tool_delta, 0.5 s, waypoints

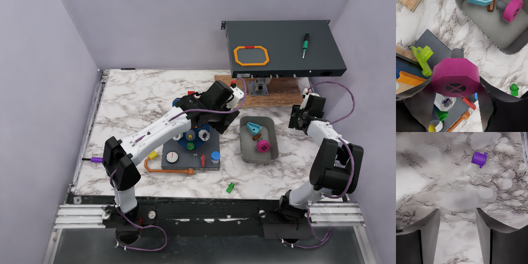R 456 878 546, 22 73 65, 97 -9 -23, 49. L 90 729 461, 49 74 45, 67 2 -75, 54. Camera 956, 0 87 49, 100 -1 0

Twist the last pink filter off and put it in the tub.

R515528556485506530501 L526539569492505535486
